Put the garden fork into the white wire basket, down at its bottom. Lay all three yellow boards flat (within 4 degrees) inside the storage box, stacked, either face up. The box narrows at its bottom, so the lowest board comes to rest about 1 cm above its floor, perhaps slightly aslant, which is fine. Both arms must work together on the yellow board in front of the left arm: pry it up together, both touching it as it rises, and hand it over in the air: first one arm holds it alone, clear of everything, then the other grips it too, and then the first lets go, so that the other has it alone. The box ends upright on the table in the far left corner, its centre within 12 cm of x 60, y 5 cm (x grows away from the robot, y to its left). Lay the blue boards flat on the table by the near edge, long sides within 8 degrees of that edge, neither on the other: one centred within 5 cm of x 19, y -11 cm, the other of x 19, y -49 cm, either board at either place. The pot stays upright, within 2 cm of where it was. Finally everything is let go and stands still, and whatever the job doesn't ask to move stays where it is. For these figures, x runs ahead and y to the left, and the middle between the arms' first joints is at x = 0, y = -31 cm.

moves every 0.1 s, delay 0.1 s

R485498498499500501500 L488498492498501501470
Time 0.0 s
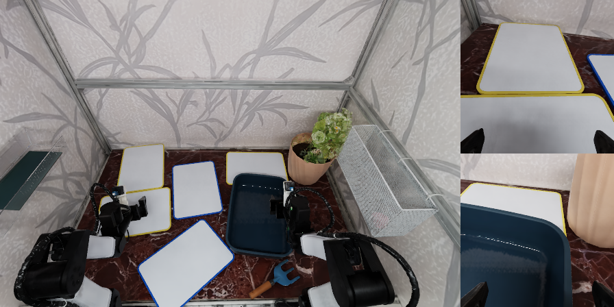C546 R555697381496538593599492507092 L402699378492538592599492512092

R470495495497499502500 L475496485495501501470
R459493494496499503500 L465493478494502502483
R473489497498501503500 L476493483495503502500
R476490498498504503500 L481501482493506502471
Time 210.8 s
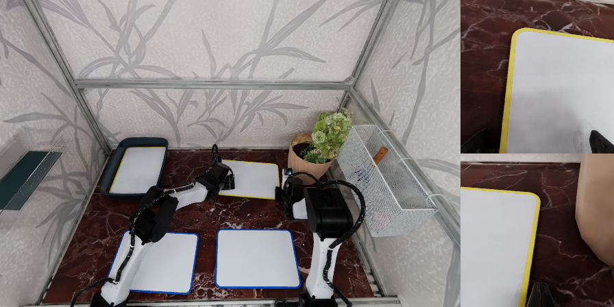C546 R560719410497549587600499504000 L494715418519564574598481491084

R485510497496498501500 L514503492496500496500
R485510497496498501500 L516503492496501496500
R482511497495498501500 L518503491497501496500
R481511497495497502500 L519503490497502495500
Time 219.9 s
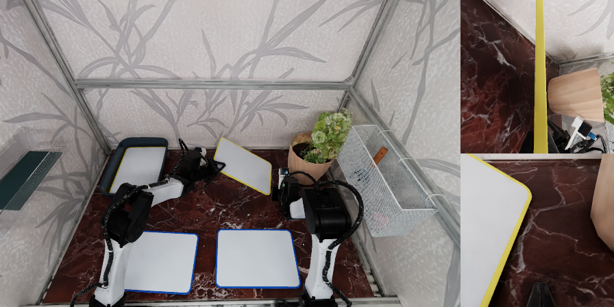C546 R558719410495552585600502505000 L492688416569534564544410500006

R513489496 L501474498503503489495
R514487497 L504478497503504491495
R515485498 L503483497502503492495
R516483499 L502486497502503493495
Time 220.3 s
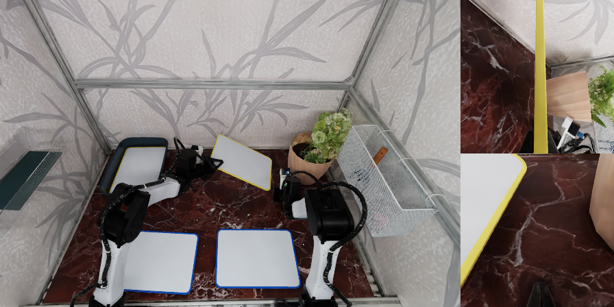C546 R559719408493554584600503506000 L491684416571530563540408498006

R516481500502500498500 L501486498502503494495
R516479501503500498500 L500486499502502494495
R514480503504500497500 L501485499502502494495
R512480504504501497500 L502485499502502494495
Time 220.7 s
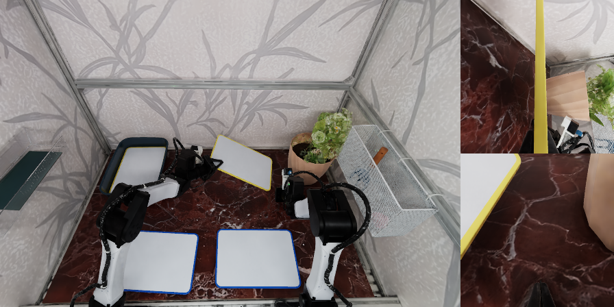C546 R561719407493556582600504507000 L490684416572529563539408499006

R510479505505501497500 L503486498502502495495
R510479505505501497500 L503486498502503495495
R510480505505501498500 L503487498502502495495
R510479505505501498500 L502488499502502496495
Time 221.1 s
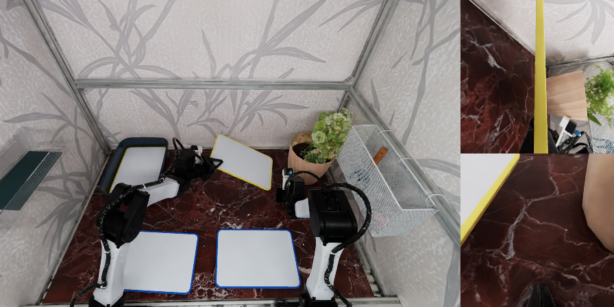C546 R561719407493557582600503507000 L491683416573528563537407498006

R509480506505501498500 L501491499502501497495
R505480508506500498500 L501496500
R501481509507500499500
R499485508506499499500 L500502500
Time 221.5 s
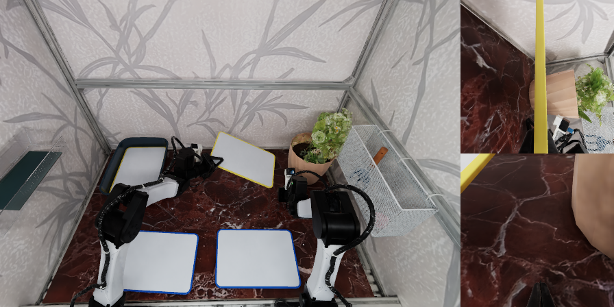C546 R563717406494557582600501506000 L491680416574524563534406495006

R500488508505500500500 L499503500
R499491507504500500500 L499503500
R499492506504500500500 L499503500
R499493505 L500502501
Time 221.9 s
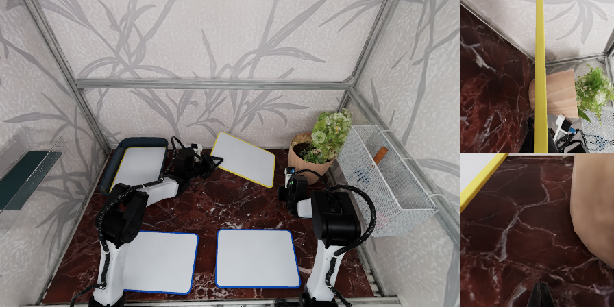C546 R564716407495555584600501506000 L491680416574524563534406496006

R499495504 L500502501
R499497503 L500502500
R500498502 L500502501
L500502501
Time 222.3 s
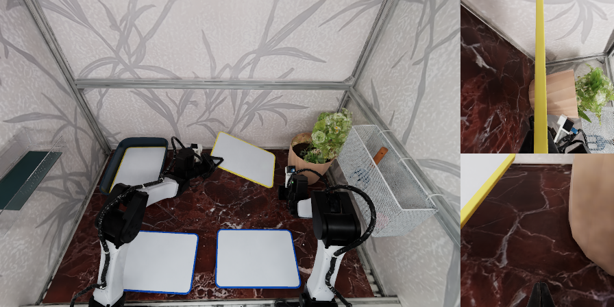C546 R564714408495553585600501506000 L491680416574524563534406496006

L500502500
R499502499 L500502500
L500502501
L500502500
L500502500
L500502500
L500502501
R499491488495500500519 L493500494500495500495
R498481477491501500519 L487498488500490499495
R497473467488501500514 L482496483501485499495
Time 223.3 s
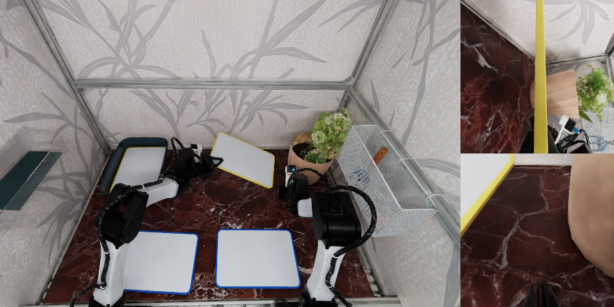C546 R564710407495553584600500505018 L489683414572527564535406499006

R497475460485502500519 L481486484504483497495
R496489454480501501519 L481477488508482496495
R495499451476501501510 L482475489509482495495
R496499451475501501513 L479477491508482495495
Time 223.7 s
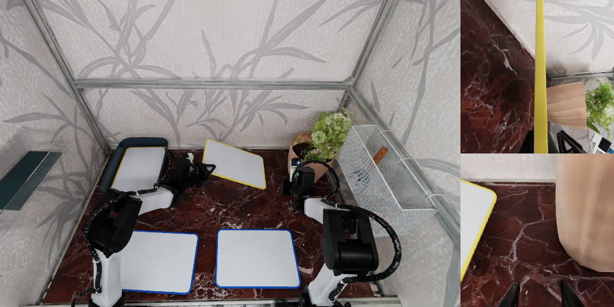C546 R564696399497558581600500504037 L482683408560528575536407506006

R497493452476502501513 L476481493507481496495
R498488454478502501507 L473483494507481496495
R499490451477502501500 L467484493507478496495
R499495448476502501500 L463485492507476496495
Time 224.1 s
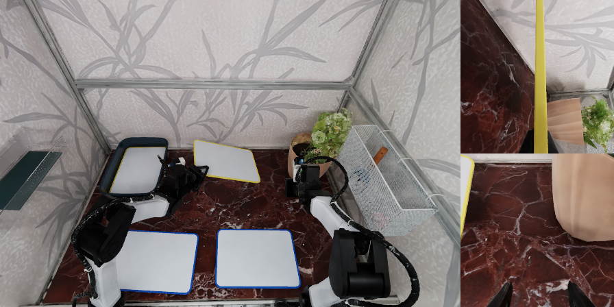C546 R564687388498569572600500502049 L473681405545525586533406510006

R499504458480501501500 L459485492507474496495
R498511469484501501500 L457485493508472496495
R498515480488501501500 L455486494508472495495
R499513487491501501500 L453488495507471495495
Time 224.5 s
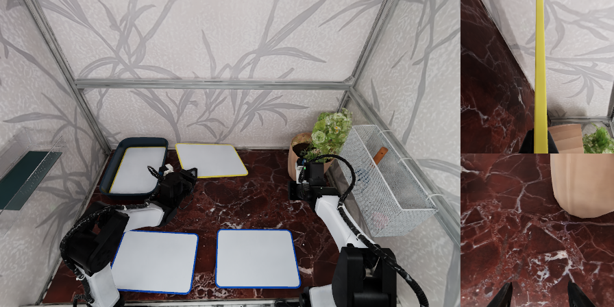C546 R564685380499577563600500502049 L460681401523522595530406515006

R499509492494500501500 L452489495507471496495
R498507494495500501500 L451489495507471496495
R498506496496500501500 L450491495507471496495
R499504498 L450493494506471496495
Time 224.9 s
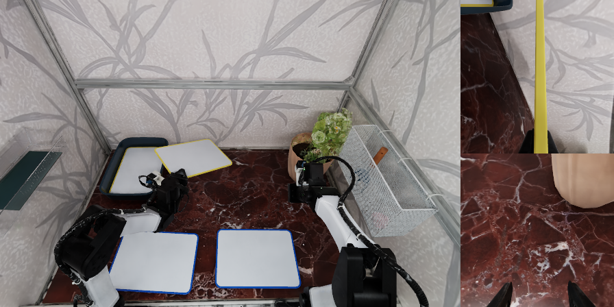C546 R564687378499580560600501501049 L448680399498518598524405518006

R499504499 L448494495506470496495
R499503500 L446496495505469497495
R499503501 L444497496505469497495
L445501497504469497495
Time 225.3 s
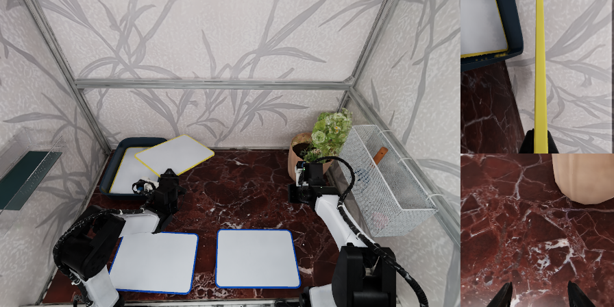C546 R564687378499581559600501501049 L434679398472515595516403520006

L447504499504470498495
L450506502503470498495
L465508503502478499495
L470509505501480499495
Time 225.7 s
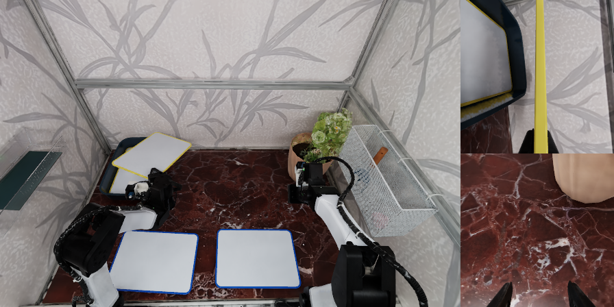C546 R564688378499581558600501501049 L420678398448511585508402518006

L474512506500482500495
L474514508499482500495
L480515504498486500495
L483516503497487501495
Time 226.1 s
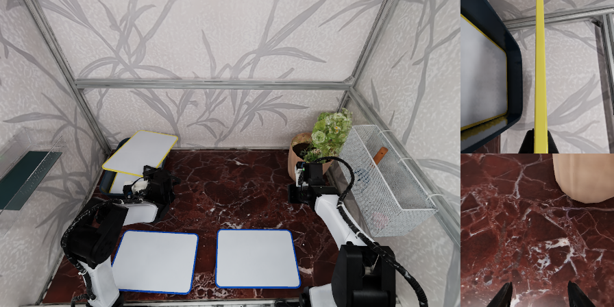C546 R564688378499581558600501501049 L413678400437510577503401515006

L486516504496488501495
L487517506496489501495
L487518505495490501495
L488519503495490502495
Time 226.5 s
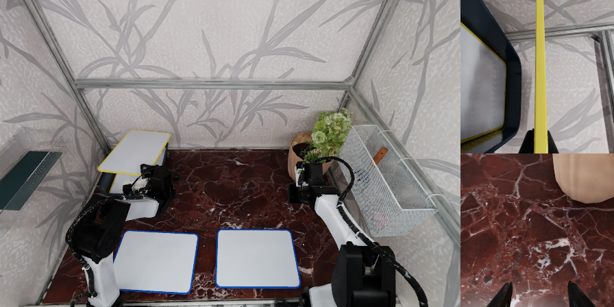C546 R564688378499581559600501501049 L410678402430509571501401513006

L489519504494491502495
L489519504494491502495
L490518503494492502495
L493517501494493502495
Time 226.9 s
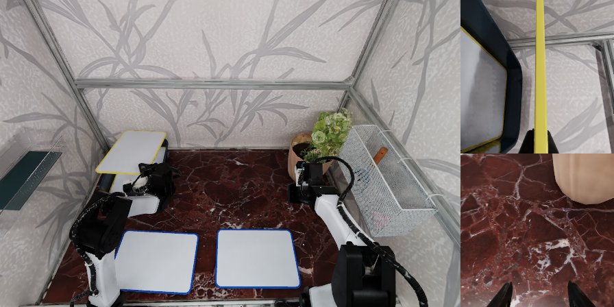C546 R564688378499581559600501501049 L408678403427509567499401513006

L495517499494495502495
L497517499494496502495
L497517499494497503495
L497517499494497503495
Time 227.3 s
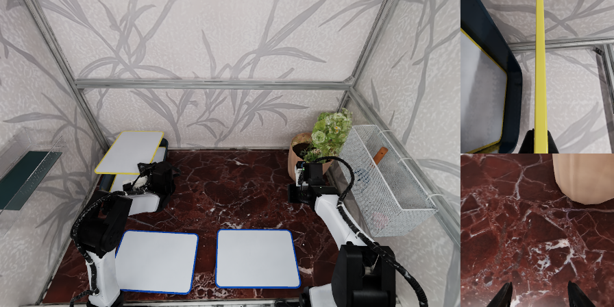C546 R564688378499581559600501501049 L407679403425510565499401513006

L498515499494498503495
L498508499496498502495
L499502499
hold
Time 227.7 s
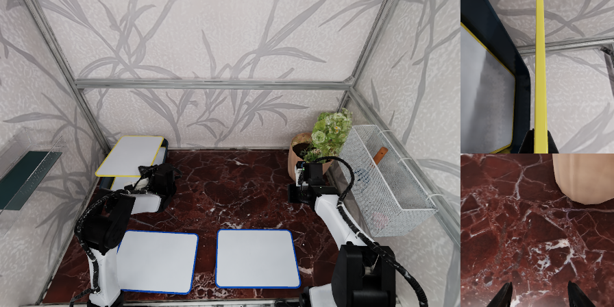C546 R564688378499581559600501501049 L407683403423511563500402518006

hold
hold
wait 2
L502512501496500500495
L503524502493499500495
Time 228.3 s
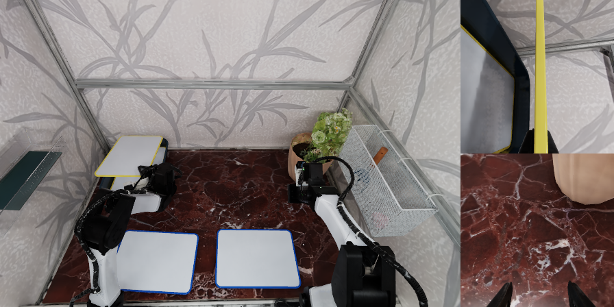C546 R564688378499581559600501501049 L406683403423511563500402518006

L504533502493499500495
L504537501495500500495
L503530500496500499514
L503520501497500499500
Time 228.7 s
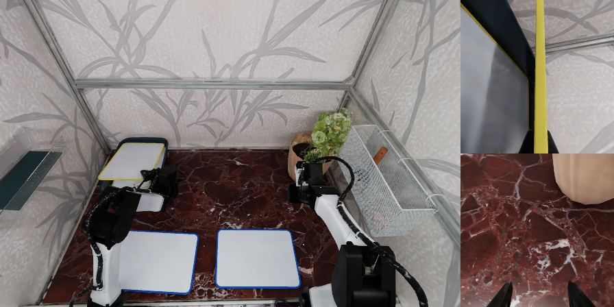C546 R564688378499581559600501501049 L407694404422516561502404527007

L503507502497500498511
L503503502494500499500
L503504501490501500511
L502504499487501500511
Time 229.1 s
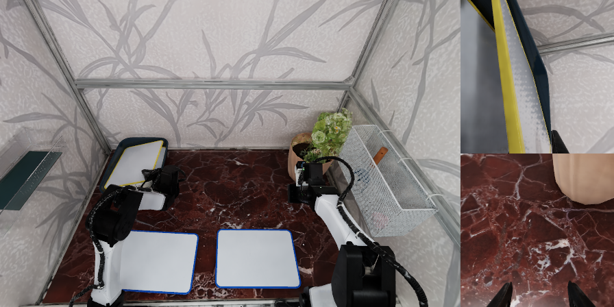C546 R564688378499581559600501501049 L407694406422518560500404528023

L502504498487501500519
L501502498487501500513
L501504497484502499518
L500508495481503499511
